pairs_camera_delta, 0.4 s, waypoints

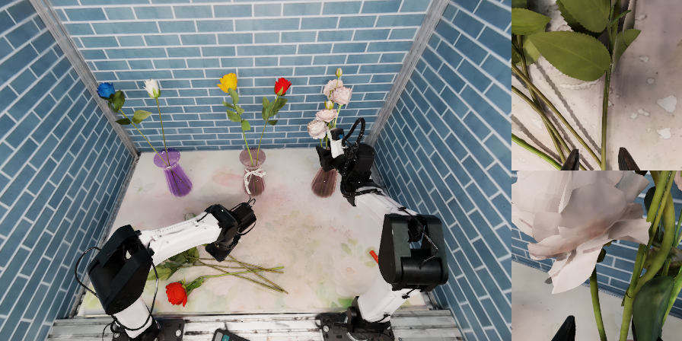R 249 -87 836, -33 -60 73, 93 -35 13, 42. L -114 273 795, -14 54 83, 60 -62 51, 30. Camera 846, -2 -63 -78

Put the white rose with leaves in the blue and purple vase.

R: position x=+16 y=+39 z=-40 rotation rx=-1.8 ry=+0.3 rz=-0.5 grip=+1 | L: position x=-5 y=+15 z=+36 rotation rx=+0.8 ry=+0.8 rz=+0.5 grip=+1
